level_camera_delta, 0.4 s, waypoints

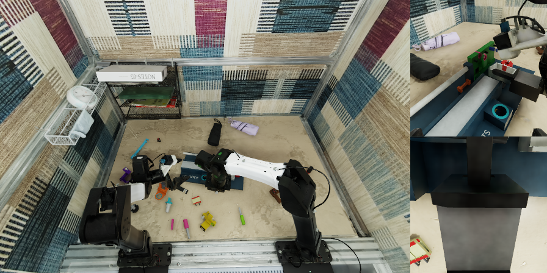R 45 796 344, -3 100 0, 99 3 -15, 12. L -108 738 415, 89 22 41, 42 2 -91, 89. Camera 863, -1 78 63, 100 1 0

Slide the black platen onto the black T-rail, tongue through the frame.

R507521504500501497494 L500500500500500500500
